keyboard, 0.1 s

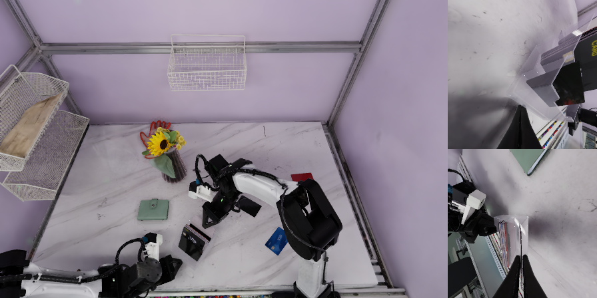R -57 787 333, -50 80 -33, 47 57 67, 3. L -146 863 236, 55 67 51, 74 -67 7, 0. Camera 882, 0 78 63, 100 0 0

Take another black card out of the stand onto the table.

R> d2 r1 w4 x3
